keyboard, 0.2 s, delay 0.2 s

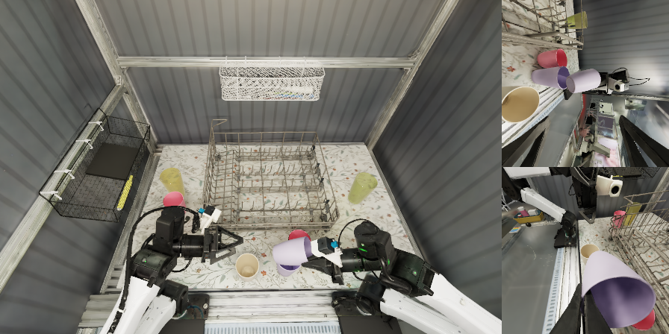R 153 657 190, -90 42 5, 9 7 99, 5. L -47 630 229, 96 25 9, 25 -97 -5, 94. Camera 884, 0 77 63, 100 0 0

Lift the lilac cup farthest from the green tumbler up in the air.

R> a10 r6 s4 i1 q2 j9 x5 L> d1 r3 s3 k1 e1 l1
